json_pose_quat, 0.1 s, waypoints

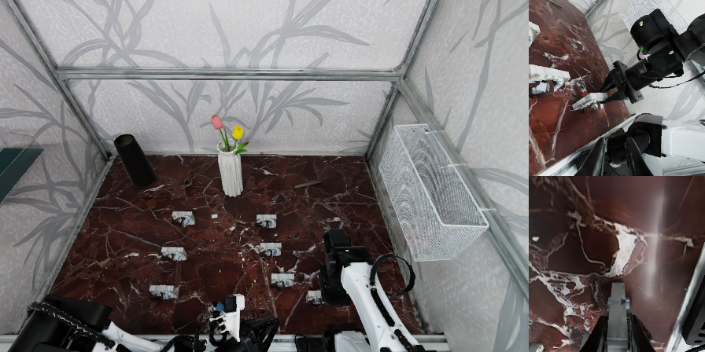R 136 -299 60, 0 0 -100, -100 0 0, 22. L 46 -135 151, 58 -80 -14, -40 -43 81, 20. Camera -102 -110 867, 64 -1 -76, 0 -100 1
{"right": {"position": [0.136, -0.299, 0.060], "rotation": [0.001, -0.707, 0.707, 0.001], "gripper": 0.022}, "left": {"position": [0.046, -0.135, 0.151], "rotation": [0.532, 0.756, 0.004, 0.381], "gripper": 0.020}}

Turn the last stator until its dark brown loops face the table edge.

{"right": {"position": [0.133, -0.300, 0.056], "rotation": [-0.002, -0.701, 0.713, 0.005], "gripper": 0.012}, "left": {"rotation": [0.533, 0.757, 0.005, 0.378]}}
